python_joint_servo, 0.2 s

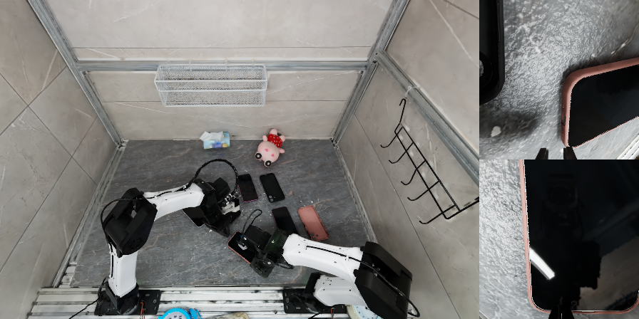R joints 57 71 34 -45 1 5, 112 -140 29, 9 11 -99, 78 -63 0, 0. L joints -43 115 79 -52 29 -6, 221 -6 34, -32 -36 -88, -52 -70 48, 13. Camera -117 -57 888, 64 -1 -77, -1 -100 0
right.servo_j([1.001, 1.247, 0.596, -0.789, 0.021, 0.093])
right.gripper.move(0.000)
left.servo_j([-0.747, 2.013, 1.380, -0.914, 0.503, -0.097])
left.gripper.move(0.013)

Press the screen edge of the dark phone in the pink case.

right.servo_j([0.999, 1.270, 0.559, -0.739, 0.020, 0.083])
left.gripper.move(0.012)
